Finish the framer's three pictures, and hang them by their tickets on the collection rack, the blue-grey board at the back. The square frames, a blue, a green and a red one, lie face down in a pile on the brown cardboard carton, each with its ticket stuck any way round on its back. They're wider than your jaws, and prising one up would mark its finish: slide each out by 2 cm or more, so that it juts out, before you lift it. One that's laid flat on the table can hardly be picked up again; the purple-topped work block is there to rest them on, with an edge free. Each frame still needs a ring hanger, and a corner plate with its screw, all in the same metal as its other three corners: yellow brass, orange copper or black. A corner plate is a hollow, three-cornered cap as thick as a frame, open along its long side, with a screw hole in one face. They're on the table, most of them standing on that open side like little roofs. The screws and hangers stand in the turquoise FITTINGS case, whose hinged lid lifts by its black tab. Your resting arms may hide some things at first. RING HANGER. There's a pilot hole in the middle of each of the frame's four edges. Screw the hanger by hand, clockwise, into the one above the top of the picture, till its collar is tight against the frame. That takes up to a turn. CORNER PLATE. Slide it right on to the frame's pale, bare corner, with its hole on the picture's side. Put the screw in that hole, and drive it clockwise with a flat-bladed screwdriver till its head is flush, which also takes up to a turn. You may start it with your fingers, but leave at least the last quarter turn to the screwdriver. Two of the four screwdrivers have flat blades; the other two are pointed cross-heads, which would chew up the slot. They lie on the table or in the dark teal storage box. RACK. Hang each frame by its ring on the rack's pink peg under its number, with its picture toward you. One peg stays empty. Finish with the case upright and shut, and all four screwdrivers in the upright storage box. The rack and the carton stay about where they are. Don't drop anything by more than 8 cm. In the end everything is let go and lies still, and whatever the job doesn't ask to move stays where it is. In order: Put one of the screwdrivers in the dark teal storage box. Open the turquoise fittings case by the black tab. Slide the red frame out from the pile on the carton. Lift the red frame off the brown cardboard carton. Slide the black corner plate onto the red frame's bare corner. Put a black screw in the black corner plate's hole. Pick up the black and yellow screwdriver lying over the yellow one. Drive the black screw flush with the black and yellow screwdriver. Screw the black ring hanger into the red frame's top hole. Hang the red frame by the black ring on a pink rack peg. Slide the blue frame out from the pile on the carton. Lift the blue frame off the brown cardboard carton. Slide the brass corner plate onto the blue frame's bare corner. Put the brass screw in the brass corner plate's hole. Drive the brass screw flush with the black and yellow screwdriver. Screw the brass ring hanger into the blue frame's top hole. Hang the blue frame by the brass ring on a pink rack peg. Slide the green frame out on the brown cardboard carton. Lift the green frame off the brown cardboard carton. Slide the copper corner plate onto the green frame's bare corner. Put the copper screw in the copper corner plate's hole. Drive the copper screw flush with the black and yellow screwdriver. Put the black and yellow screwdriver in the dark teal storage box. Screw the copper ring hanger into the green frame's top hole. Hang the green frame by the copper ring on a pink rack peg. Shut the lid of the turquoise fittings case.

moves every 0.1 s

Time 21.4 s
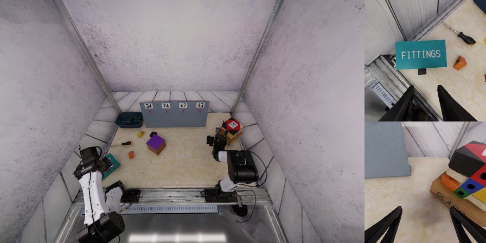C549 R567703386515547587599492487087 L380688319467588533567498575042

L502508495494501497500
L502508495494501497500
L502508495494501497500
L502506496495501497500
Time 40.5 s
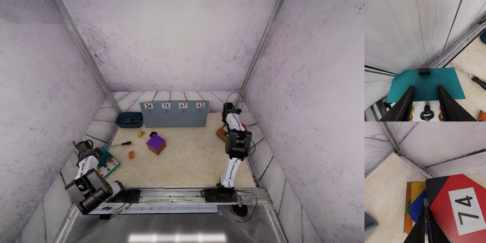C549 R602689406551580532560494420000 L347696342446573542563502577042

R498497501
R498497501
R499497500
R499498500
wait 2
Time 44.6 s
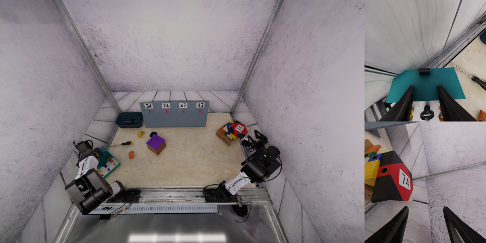C549 R623675372494497600518402499063 L347696342446573542563502577042

R496551510499502476500
R490543511498500485500
R491525509499500491500
R496513505499500495500
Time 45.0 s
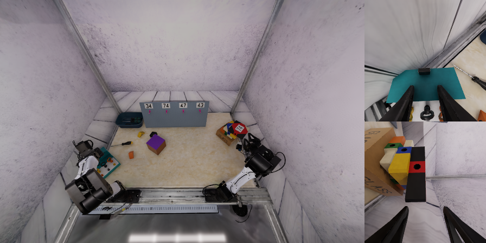C549 R621687375493500600502400500063 L347696342446573542563502577042

R500507502
R500508502
R500508502
R500508502
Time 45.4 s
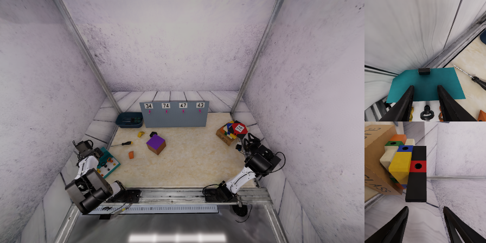C549 R621687375493500600500400500063 L347696342446573542563502577042

R500508501
R499507501
R499504501
R499502501
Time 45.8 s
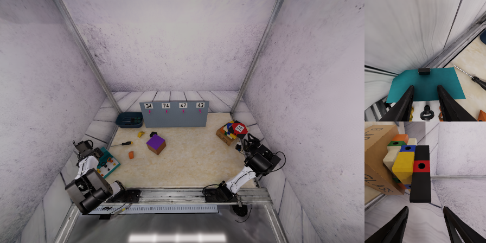C549 R621688375494501600501400501063 L347696342446573542563502577042

hold
hold
hold
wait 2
R500501509500501500500
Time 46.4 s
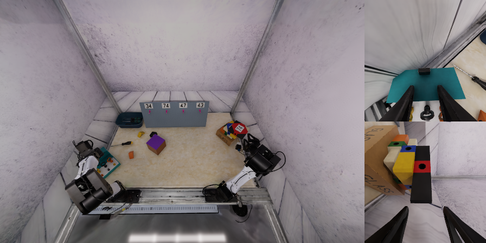C549 R621689375494501600501400501063 L347696342446573542563502577042

R501502517500502500500
R501502516
R505499517501503499500
R508497516501503499500
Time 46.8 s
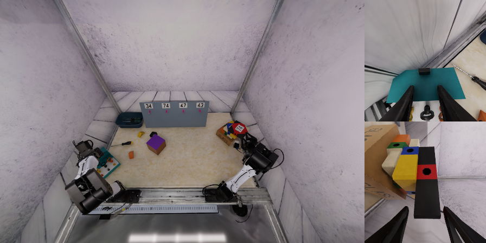C549 R619691380494502600502400502063 L347696342446573542563502577042

R508497517501503499500
R506497514
R505498511
R504499510
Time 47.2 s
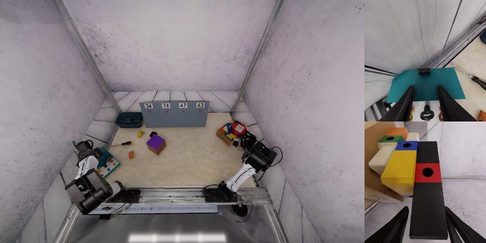C549 R620691384496502600501400502063 L347696342446573542563502577042

R503498511
R503498512
R503498511
R504499508
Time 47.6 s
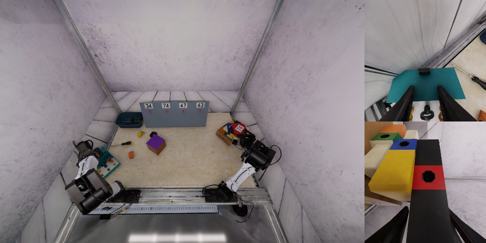C549 R619691387496501600501400501063 L347696342446573542563502577042

R504499504
R504499503
R504498502
R504498502
R503498502
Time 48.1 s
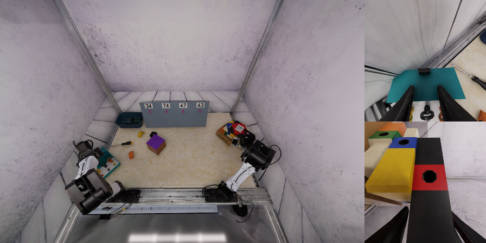C549 R620691387496502600501400502063 L347696342446573542563502577042

R503498502
R502499501
hold
hold
